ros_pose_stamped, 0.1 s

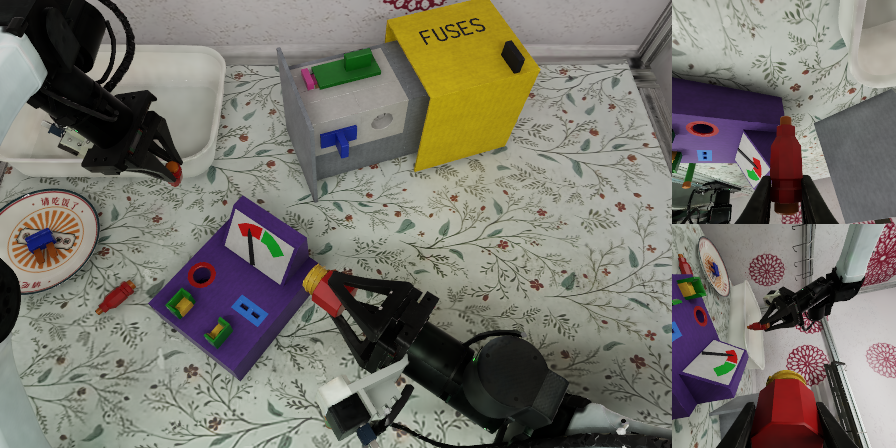R 211 -2 200, 57 82 3, 14 -13 98, 38. L 407 217 159, 1 -45 -89, 96 -25 14, 20. Camera 15 5 708, 49 -1 -87, -1 -100 0
right_pose: {position: {x: 0.2113, y: -0.0015, z: 0.2000}, orientation: {x: 0.273, y: 0.642, z: 0.701, w: 0.149}}
right_gripper: {position: 0.0378}
left_pose: {position: {x: 0.4074, y: 0.2173, z: 0.1594}, orientation: {x: 0.778, y: 0.584, z: -0.134, w: 0.189}}
left_gripper: {position: 0.0200}

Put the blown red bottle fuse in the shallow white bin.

right_pose: {position: {x: 0.2113, y: -0.0015, z: 0.2000}, orientation: {x: 0.273, y: 0.642, z: 0.700, w: 0.149}}
right_gripper: {position: 0.0000}
left_pose: {position: {x: 0.4363, y: 0.2371, z: 0.1610}, orientation: {x: 0.773, y: 0.600, z: -0.095, w: 0.181}}
left_gripper: {position: 0.0000}
